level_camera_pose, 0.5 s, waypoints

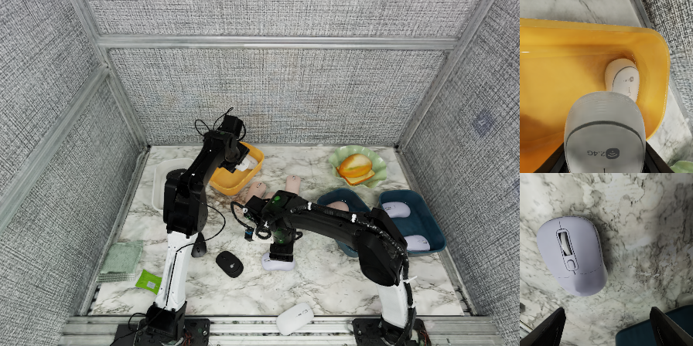R 87 805 358, 17 98 6, 16 -9 98, 78. L -79 775 694, 14 88 45, 58 -44 68, 59. Camera 881, 1 77 63, 100 -1 0
R522701340517598506516491598078 L480694423514588545558456568059

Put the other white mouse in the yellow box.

R518703336518598500501500600079 L479693429517585550553449568041
